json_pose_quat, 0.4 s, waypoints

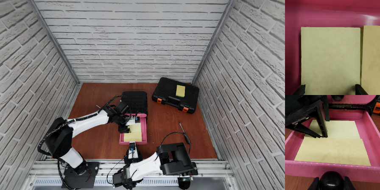R 106 -9 97, 93 9 -37, 10 -100 1, 31. L 230 22 94, 1 -43 -90, -100 -7 2, 58. Camera -116 -56 882, 63 -1 -78, 0 -100 1
{"right": {"position": [0.106, -0.009, 0.097], "rotation": [0.025, -0.825, -0.041, -0.562], "gripper": 0.031}, "left": {"position": [0.230, 0.022, 0.094], "rotation": [0.156, 0.713, -0.665, 0.155], "gripper": 0.058}}

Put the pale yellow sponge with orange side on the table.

{"right": {"position": [0.105, -0.009, 0.097], "rotation": [0.025, -0.825, -0.042, -0.563], "gripper": 0.020}, "left": {"position": [0.222, 0.025, 0.131], "rotation": [0.155, 0.723, -0.656, 0.150], "gripper": 0.047}}
